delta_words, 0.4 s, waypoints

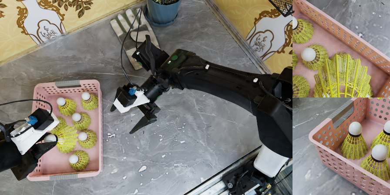R -60 602 146, -68 42 -61, -66 2 75, 81. L -229 527 74, 42 83 38, 65 2 -76, 24. Camera 745, 0 95 33, 100 0 0

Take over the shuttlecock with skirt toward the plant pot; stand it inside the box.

R right 10 down 4 away 12 tipnear 1 cw 1 tipright 1 open 1 L left 41 down 26 near 31 tipnear 13 cw 1 tipleft 11 close 5
